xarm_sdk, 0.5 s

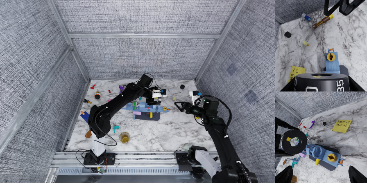R 283 -226 236, 69 61 -39, 32 -74 -60, 86. L 326 -90 238, 13 -75 -65, -95 10 -29, 74. Camera -132 55 878, 63 0 -78, 0 -100 0
right.set_servo_cartesian([283.1, -226.1, 236.5, -123.2, -44.6, -23.4])
right.set_gripper_position(768)
left.set_servo_cartesian([325.9, -89.6, 237.9, -155.8, -44.4, -113.3])
left.set_gripper_position(659)

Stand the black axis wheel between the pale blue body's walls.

right.set_servo_cartesian([285.9, -328.4, 217.6, -178.4, -37.6, -1.7])
right.set_gripper_position(771)
left.set_servo_cartesian([328.7, -84.9, 212.3, -159.3, -42.2, -108.0])
left.set_gripper_position(529)
